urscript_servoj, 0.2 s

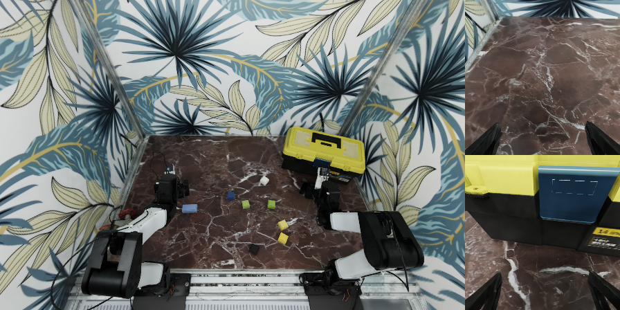R joints 1 87 22 41 8 5, 385 -316 79, 90 -10 -42, -12 -99 -3, 93. L joints -6 77 30 12 -14 -6, 368 309 96, 81 16 -57, 16 -99 -6, 89. Camera -111 60 885, 63 -1 -78, -1 -100 1
servoj([0.0177, 1.5243, 0.3820, 0.7202, 0.1318, 0.0823]) # right
rq_move(0) # right
servoj([-0.0982, 1.3429, 0.5204, 0.2131, -0.2514, -0.1083]) # left
rq_move(11) # left

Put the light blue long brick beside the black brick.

servoj([-0.1506, 1.3240, 0.6646, -0.2183, -0.2220, -0.2066]) # left
rq_move(16) # left
